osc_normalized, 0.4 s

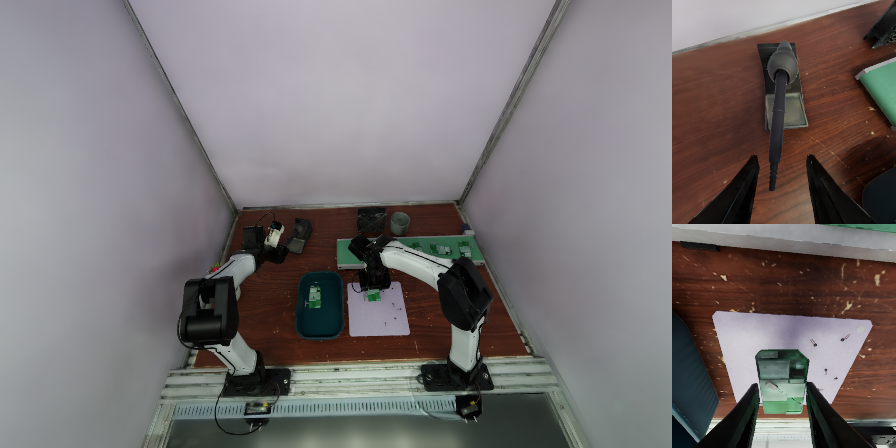R 272 -77 73, -3 -2 -100, 7 -100 1, 44. L 437 272 98, 63 -27 -73, -38 -93 2, 47. Camera -106 35 898, 64 1 -77, -2 -100 -3

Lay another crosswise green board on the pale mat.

[-0.156, 0.111, -0.166, 0.004, 0.001, -0.035, 0.03, -0.001, -0.001, -0.014, -0.004, -0.009, -0.010, -0.11]
